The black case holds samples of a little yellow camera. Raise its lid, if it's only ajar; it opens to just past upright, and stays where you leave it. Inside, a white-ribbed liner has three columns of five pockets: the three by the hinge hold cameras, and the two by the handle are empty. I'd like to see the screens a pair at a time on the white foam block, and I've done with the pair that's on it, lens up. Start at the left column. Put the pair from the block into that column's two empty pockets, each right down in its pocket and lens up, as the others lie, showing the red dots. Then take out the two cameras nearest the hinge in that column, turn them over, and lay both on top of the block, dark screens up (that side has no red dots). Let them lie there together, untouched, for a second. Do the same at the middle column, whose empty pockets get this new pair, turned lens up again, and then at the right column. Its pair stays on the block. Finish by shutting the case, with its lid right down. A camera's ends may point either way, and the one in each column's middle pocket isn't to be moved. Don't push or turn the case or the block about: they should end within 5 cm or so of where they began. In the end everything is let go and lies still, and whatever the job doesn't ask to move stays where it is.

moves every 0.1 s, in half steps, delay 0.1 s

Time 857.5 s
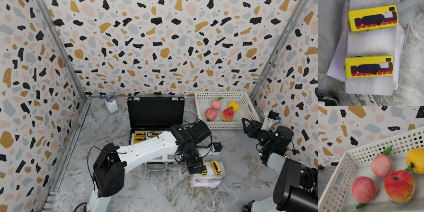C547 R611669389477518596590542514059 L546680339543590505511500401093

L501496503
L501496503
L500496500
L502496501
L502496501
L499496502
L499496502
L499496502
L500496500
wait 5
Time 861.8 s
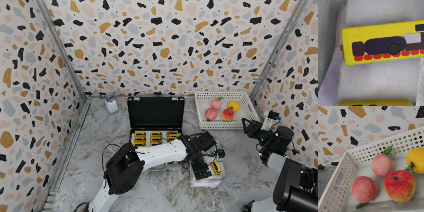C547 R611669389477518596590542513059 L554697340543590507516500401093

L502496501500500500460
L502496501500500500471
L501496503501500498488
L501496503501500498489
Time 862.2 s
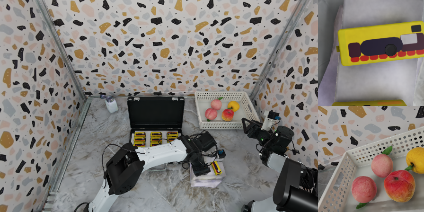C547 R611669389477518596590542513059 L554697340543590506515500401060

L501496503501500498489
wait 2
L502478501
L502460501
L474436507500486500490
L443422511500472500490
L393440520497450501490
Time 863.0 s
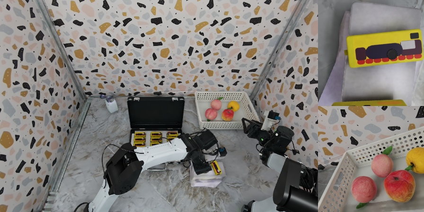C547 R611669389477518596590542513059 L554694340543590508517501402060

L356450532499430497490
L337472544501418498490
L345488551503412495490
L352498551504412493490
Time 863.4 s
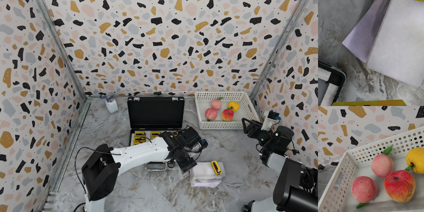C547 R611669389477518596590542513059 L532689343536591519547500412060

L352502551504412493490
L352500551506410494490
L352498551509410494490
L356504548508414495490
